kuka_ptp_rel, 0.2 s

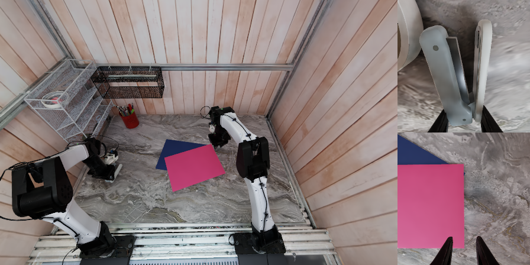R joints 17 134 122 -78 0 -1, 435 -175 87, -1 0 -100, 31 -95 0, 31. L joints 18 104 64 -52 -1 29, 287 398 35, -4 1 -100, -20 -98 0, 38. Camera -51 -59 800, 64 -1 -77, -2 -100 0

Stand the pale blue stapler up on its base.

R: GRIP(29.7)
L: PTP_REL {A1 -5.59, A2 -3.36, A3 -3.87, A4 3.04, A5 -7.20, A6 -5.46}
L: GRIP(0.0)
